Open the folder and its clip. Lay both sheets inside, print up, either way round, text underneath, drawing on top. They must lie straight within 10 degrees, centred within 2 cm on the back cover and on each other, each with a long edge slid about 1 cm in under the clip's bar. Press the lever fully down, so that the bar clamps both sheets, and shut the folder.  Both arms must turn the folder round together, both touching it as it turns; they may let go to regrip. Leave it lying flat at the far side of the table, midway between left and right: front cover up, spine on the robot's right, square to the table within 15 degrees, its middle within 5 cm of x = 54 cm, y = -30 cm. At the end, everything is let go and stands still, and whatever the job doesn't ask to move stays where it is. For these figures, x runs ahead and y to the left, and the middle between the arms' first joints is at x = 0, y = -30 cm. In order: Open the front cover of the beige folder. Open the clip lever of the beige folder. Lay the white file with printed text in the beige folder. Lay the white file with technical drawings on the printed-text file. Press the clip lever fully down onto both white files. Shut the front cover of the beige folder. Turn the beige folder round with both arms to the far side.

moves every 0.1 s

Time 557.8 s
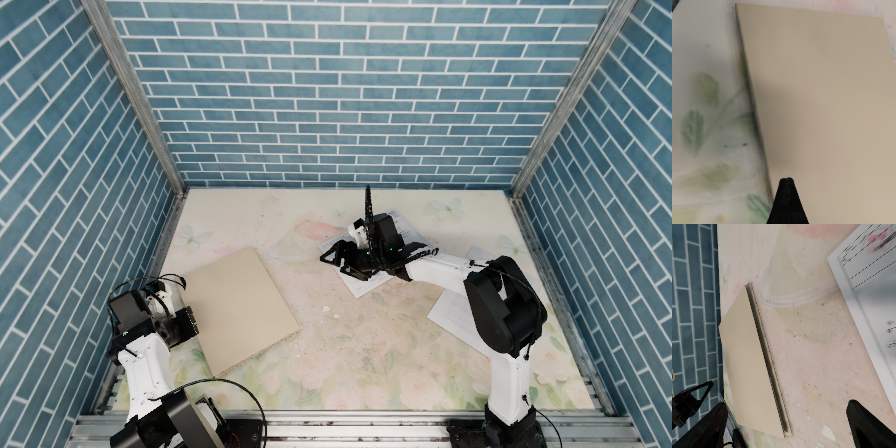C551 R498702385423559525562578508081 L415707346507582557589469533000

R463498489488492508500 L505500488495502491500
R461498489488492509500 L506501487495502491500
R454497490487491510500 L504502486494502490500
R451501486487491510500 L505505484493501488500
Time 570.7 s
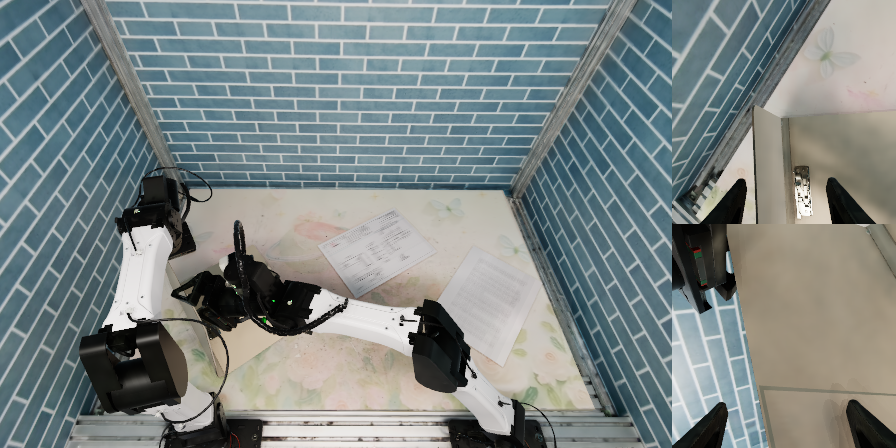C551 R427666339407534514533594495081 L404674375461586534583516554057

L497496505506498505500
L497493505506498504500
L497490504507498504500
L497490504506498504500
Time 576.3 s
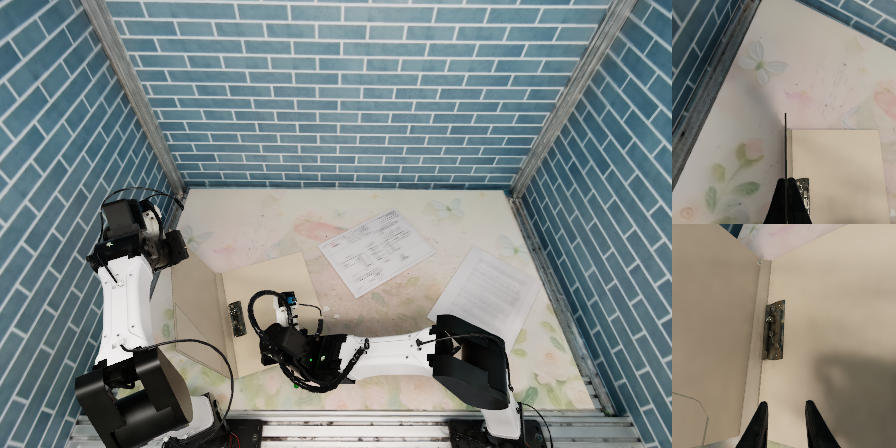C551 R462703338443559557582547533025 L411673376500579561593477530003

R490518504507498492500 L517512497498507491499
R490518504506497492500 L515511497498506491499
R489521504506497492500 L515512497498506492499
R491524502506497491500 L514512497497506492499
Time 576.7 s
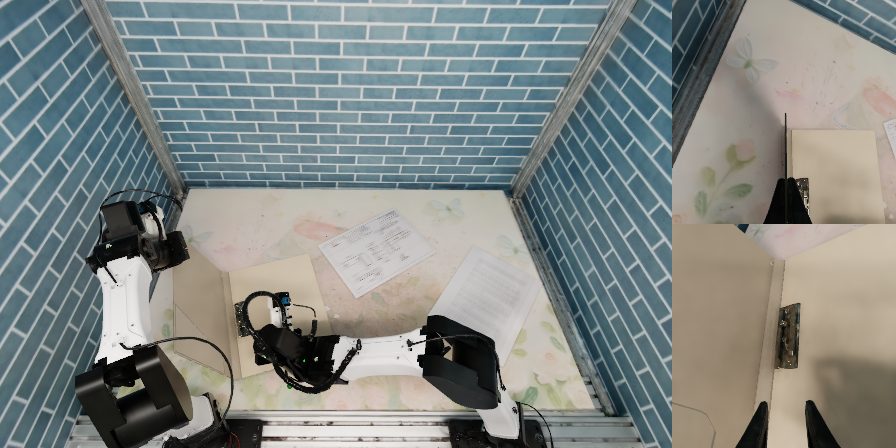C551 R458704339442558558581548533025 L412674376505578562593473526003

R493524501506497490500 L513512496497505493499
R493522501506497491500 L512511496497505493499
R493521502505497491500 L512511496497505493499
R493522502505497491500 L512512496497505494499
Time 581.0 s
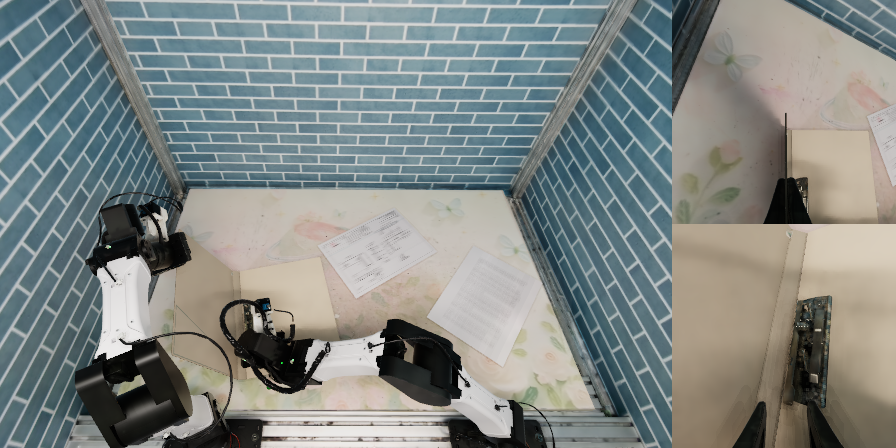C551 R449717343446559560584540537027 L415675377514576563592466520003

R497518503 L501507495496499499499
R498517501 L501507495496499499499
R497515500 L501507495496499499499
R497514500 L501507495496499499499
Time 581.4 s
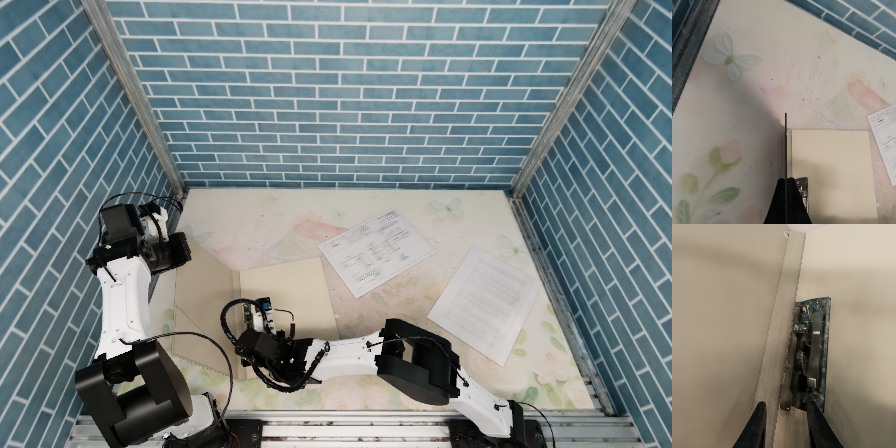C551 R448717344445559560584540537027 L415675377514576563592466520003

R498515500 L501507495496499499499
R498515500 L501507495496499499499
R500515500 L501507495496499499499
R500509500 L501507495496499499499
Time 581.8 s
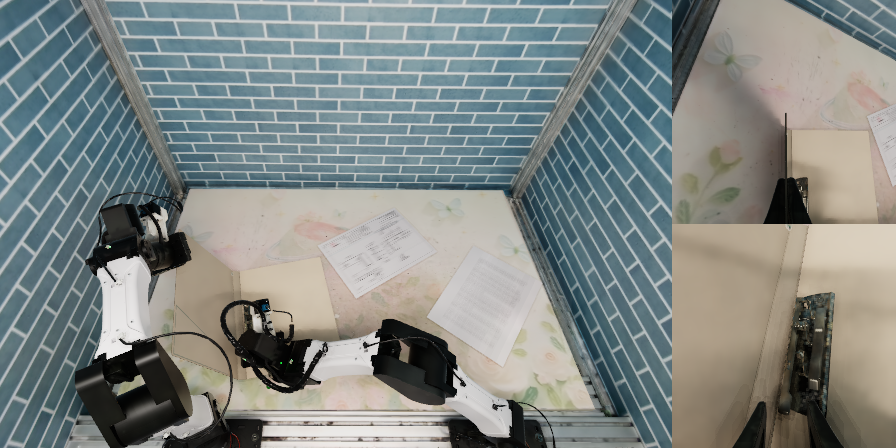C551 R448719344445559559583540538027 L415675377514576563592466520003

R501506499 L501507495496499499499
R502506499 L501507495496499499499
R502506499 L501507495496499499499
R502506499 L501507495496499499499
R502506499 L501507495496499500499
R503506499 L501507495496499499499
R503506499 L501507495496499499499
R503506499 L501507495496499499499
R503506499 L501507495496499500499
R503505499 L501507495496499499499
R503505499 L501507495496499499499
R503505499 L501507495496499499499
R503505499 L501507495496499499499
R503505499 L501507495496499499499
R503505499 L501507495496499499499
R503505499 L501507495496499499499
R503505499 L501507495496499499499
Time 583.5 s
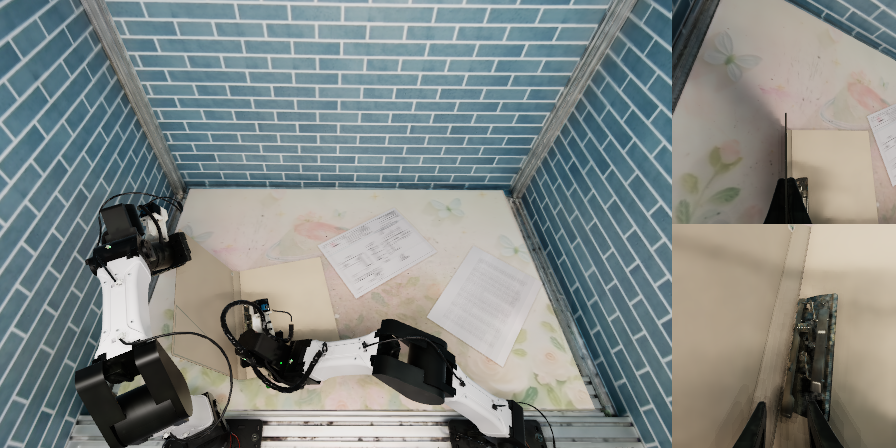C551 R447719344444558559583540539027 L415675377514576563592466520003

R503505499499500498473 L501507495496499499499
R503505499499500498473 L501507495496499499499
R501502499499500499490 L501507495496499500499
R502502499500500499493 L501507495496499500499
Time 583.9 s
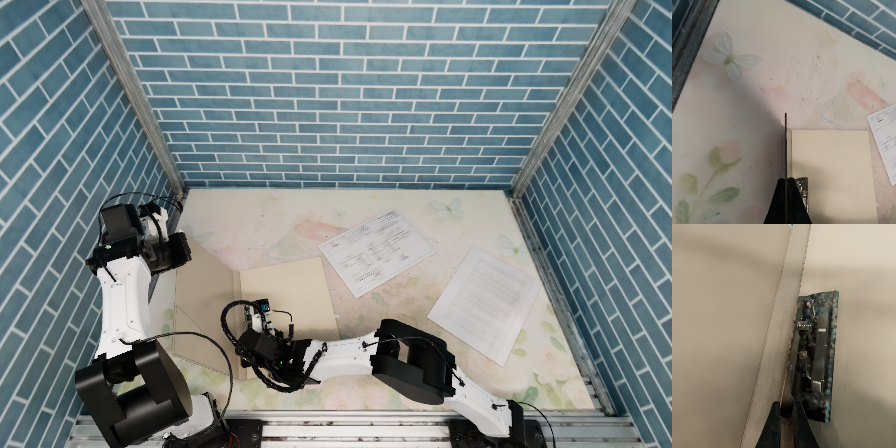C551 R447720344444559559583540538008 L415675377515576563592465520003

R502502499500500499493 L501506495496500500499
R502502499500500499493 L501506495496500499499
R502502499499500499493 L501506495496500499499
R502501499498500498493 L501506495496500500499
R502499500492500497493 L501506495496499500499
R502496500486500496493 L501506495496499500499
R501492500479500495493 L501506495496500500499
R502490500475501494493 L501506496497500500499
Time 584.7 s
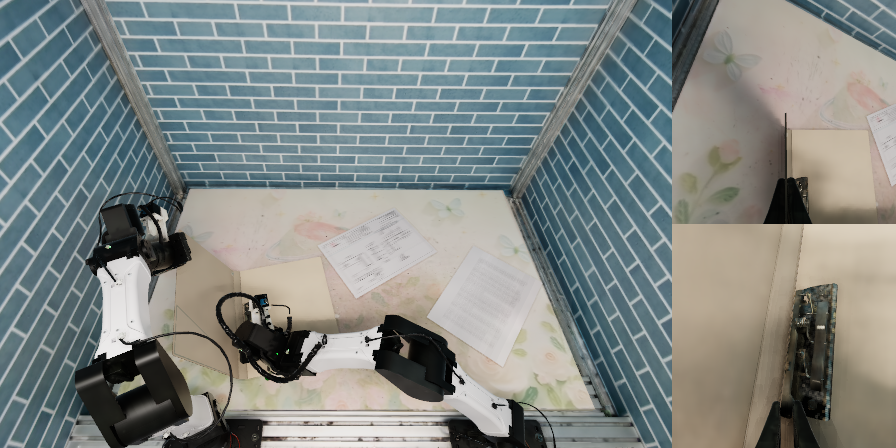C551 R447720344447568550585541534008 L415675377515576563591465521003

R501487501473501494493 L500505496
R501485503473501494493 L500505496
R500484504473501495493 L500505496
R500484505473501496493 L500505496
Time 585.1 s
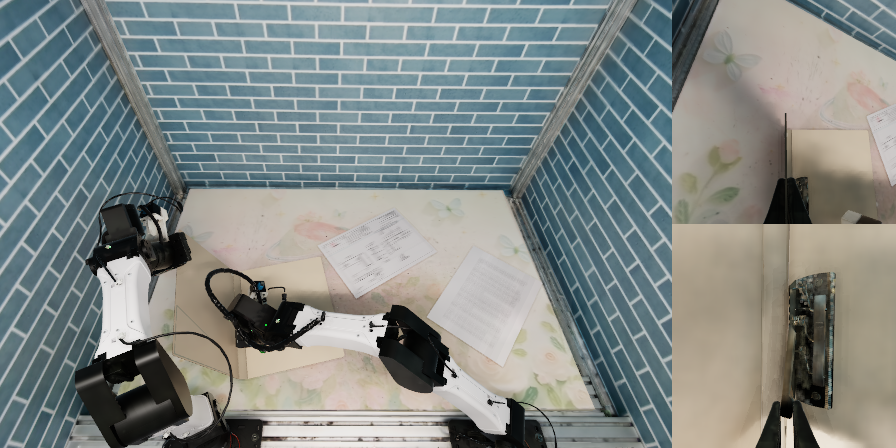C551 R447716345453583530588542522008 L415675377515576563591465521003

R500488504481502498493 L500505496
R501492503489502500493 L500505496
R501495502496502501493 L500505496
R500495503498502501493 L500505496
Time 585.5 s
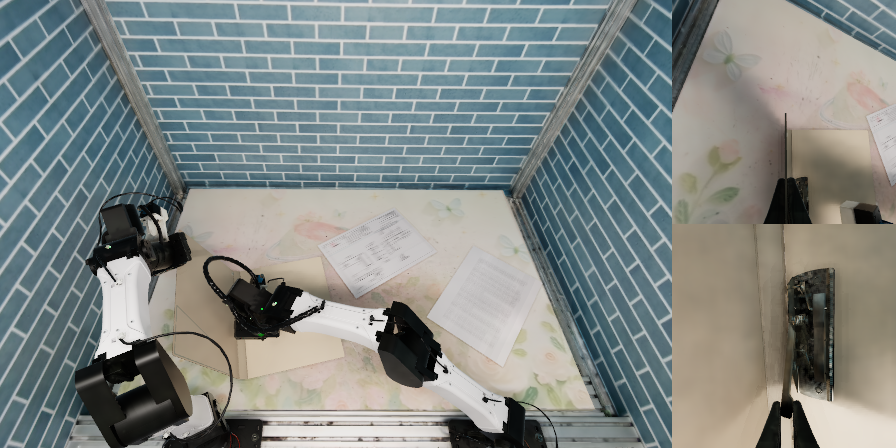C551 R447715345455587520589542517008 L415675377515576563591465521003

R499495504 L500505496
R499495504 L500505496
R499495503 L500505497
R498496503 L500504497
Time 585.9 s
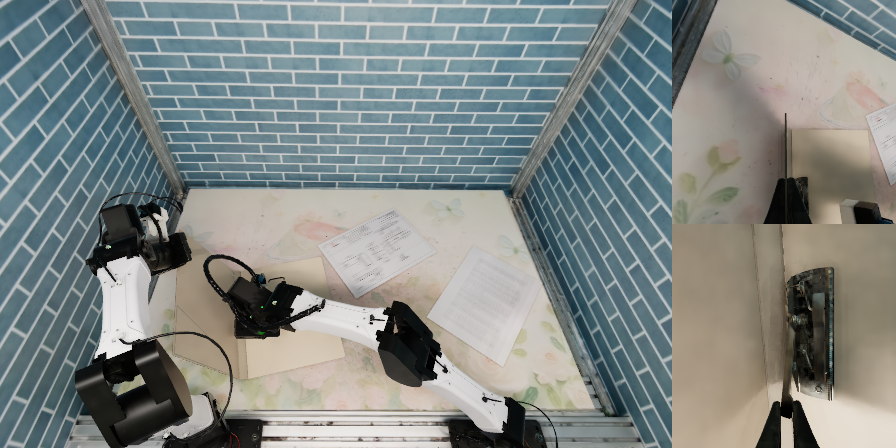C551 R447715345455587519589543516008 L416675377515576563591465520003

R498496503 L500504497
R498496503 L500504497
R498496502 L499504497
R498496502 L499504497
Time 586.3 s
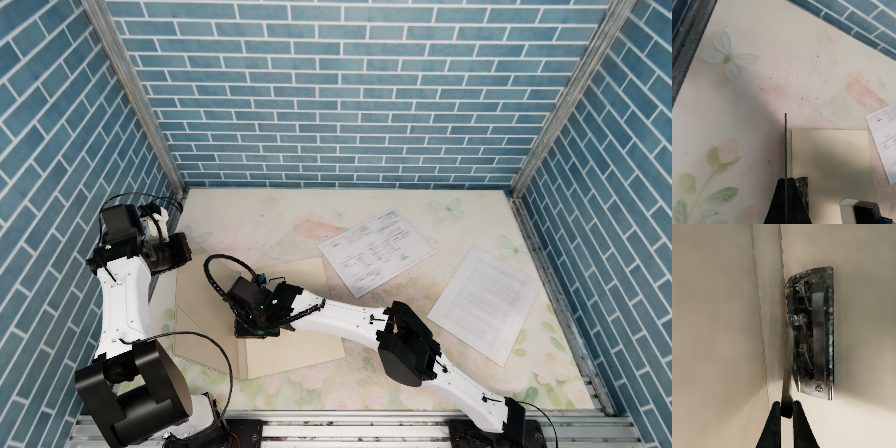C551 R448715345455587519589543515008 L416675377515576563591465520003

R498496502 L500504497
R499497502 L499504497
R499497502 L499504497
R499497502 L499504497
R499497502 L499504497
R499497502 L499504497
R499497502 L499504497
R499497502 L499504497
R499497502 L499504497
R499497502 L499504497
R499498502 L499504497
R499498502 L499504497
R499498502 L499504497
R499498501501500501518 L499504497
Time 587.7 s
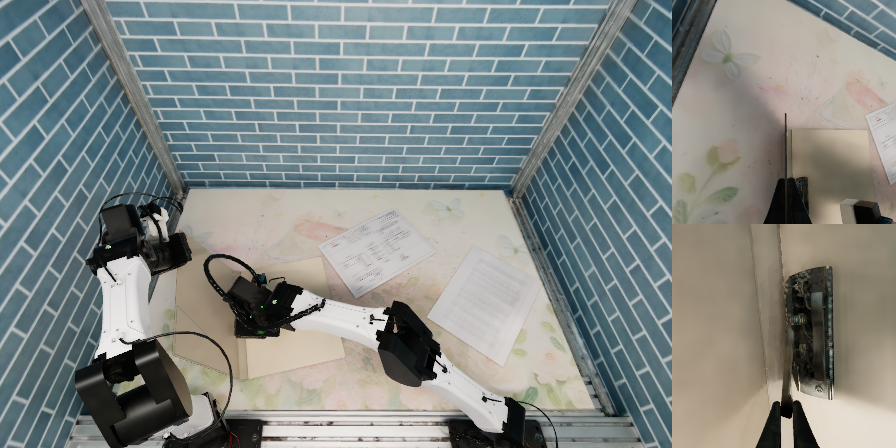C551 R448715345455587519589543514009 L416675377515576563591465520003

R500498501501500501518 L499504497
R500498501500500500514 L499504497
R499498497 L499504497
R497497493 L499504497
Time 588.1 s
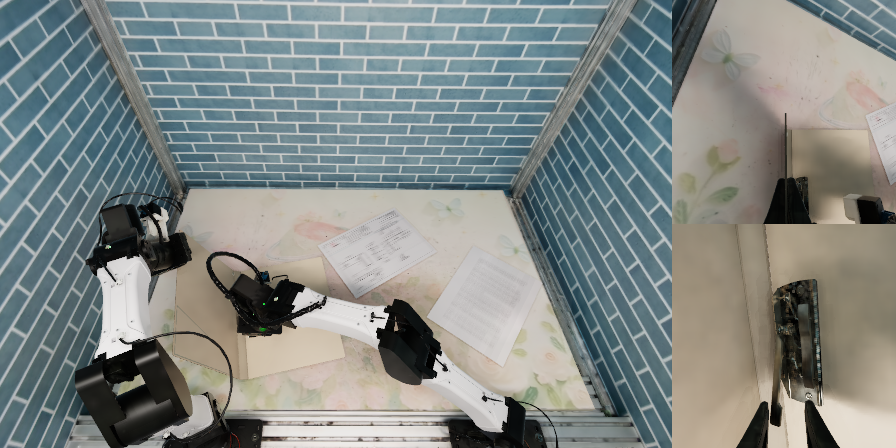C551 R449715347457588520590541513024 L416675377515576563591465520003

R496496493500498501500 L499504497
R497494491504495502500 L499504497
R498492490508492503500 L499504497
R498489488513488505500 L499504497
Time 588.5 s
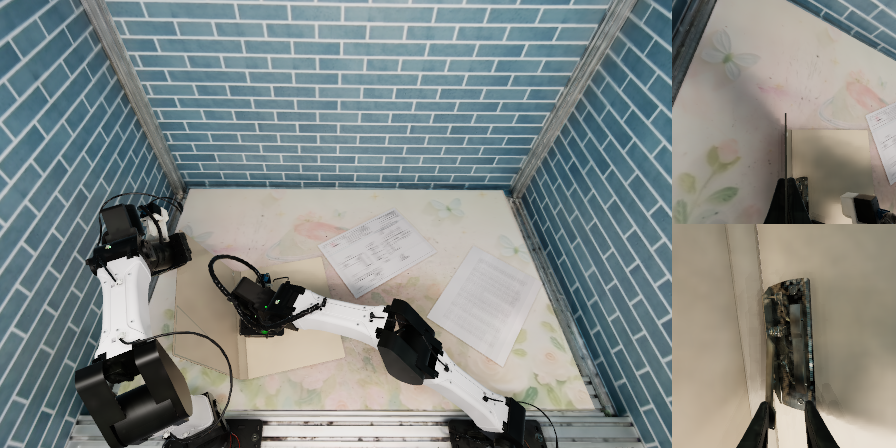C551 R451718347458588521591539516024 L416675377515576563591465520003

R497480485518486507500 L499504497
R490475484521489511500 L499504497
R485472484523494515500 L499504497
R481475486523500517500 L499504497
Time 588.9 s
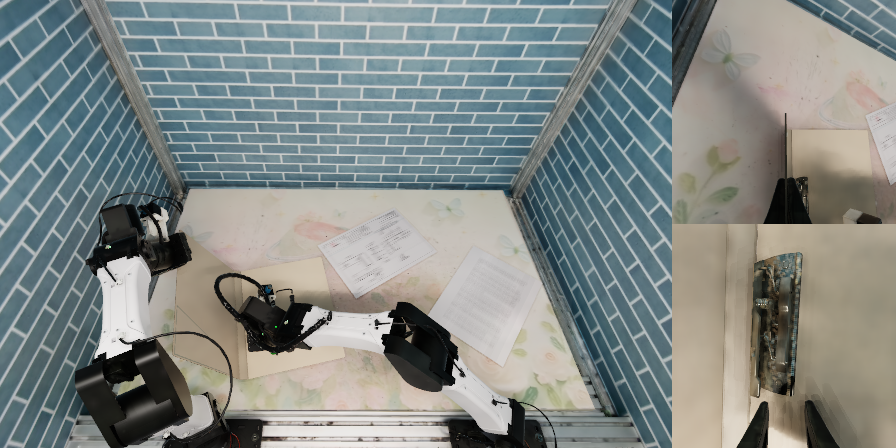C551 R454720343456584532589536529024 L416675377515576563591465520003

R481478488522505518500 L499504497
R482478491516504516500 L499504497
R484481493512504515500 L499504497
R486484494508503513500 L499504497
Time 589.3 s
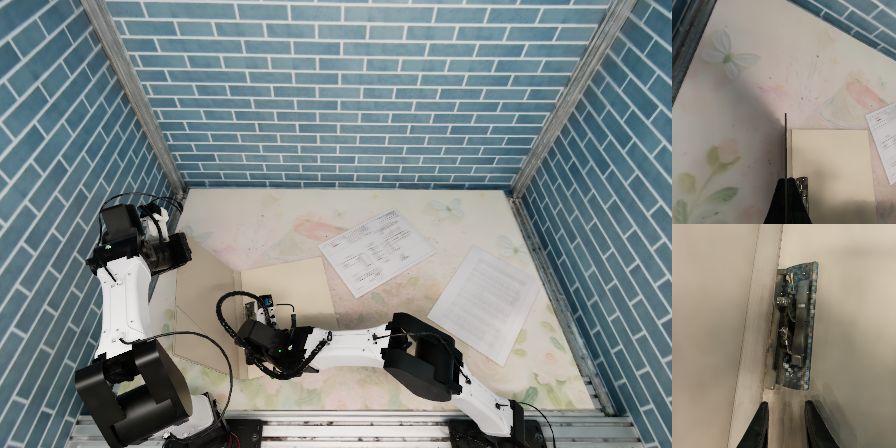C551 R452720341451573548587538532024 L416675377515576563591465520003

R489487493507503512500 L499504497
R491490493506503510500 L499504497
R492493492505502508500 L499504497
R492496492504502507500 L499504497
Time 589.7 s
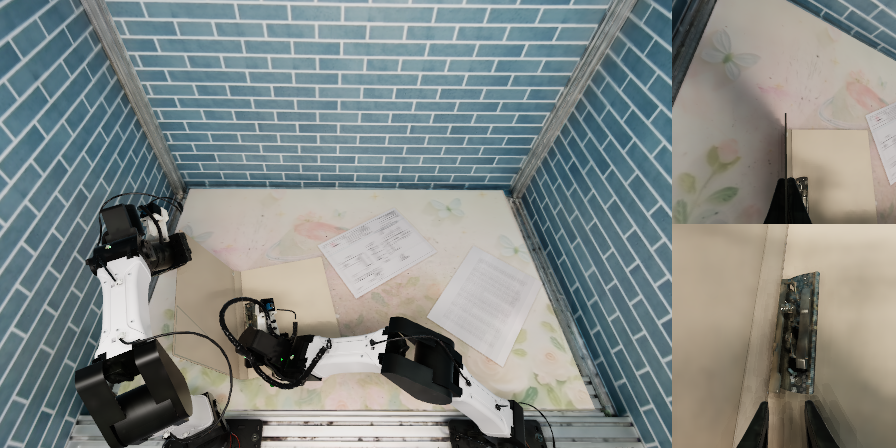C551 R451720341449567554586540531024 L416675377515576563591465520003

R492497492503500506500 L499504497
R492496492502500506500 L499504497
R493496492501499505500 L499504497
R493497492501499505500 L499504497
